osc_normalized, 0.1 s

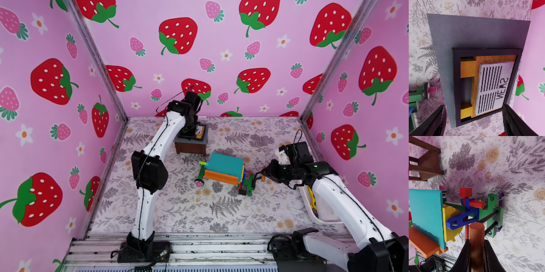R 261 -192 171, 41 45 -79, -20 -81 -56, 15. L 474 127 196, 36 -4 -93, 92 -11 37, 66. Camera -122 61 885, 64 0 -77, -1 -100 -1

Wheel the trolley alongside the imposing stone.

[0.000, 0.054, 0.000, -0.001, -0.001, -0.013, 1.00, 0.000, 0.000, 0.000, 0.000, 0.000, 0.000, -0.42]
